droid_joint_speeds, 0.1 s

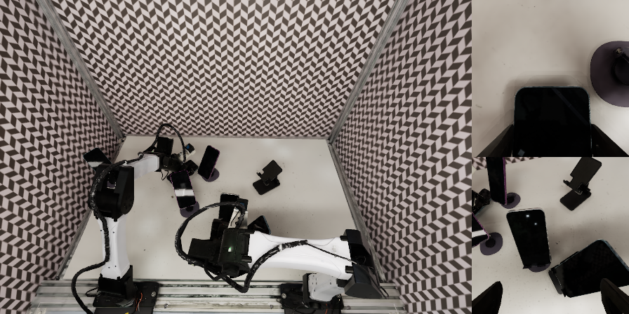R joints 82 87 76 -76 48 92, 162 -58 214, 74 -9 -67, -17 -98 -6, 98. L joints -8 126 88 -21 19 31, 511 182 29, 42 -39 -82, -69 -72 -2, 71. Camera -96 -47 869, 63 0 -78, 1 -100 1

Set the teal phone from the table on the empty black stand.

[0.00, 0.00, 0.00, 0.00, 0.00, 0.00, 0.01, 0.07, -0.01, 0.47, -0.53, 0.08, 0.06, 0.39]
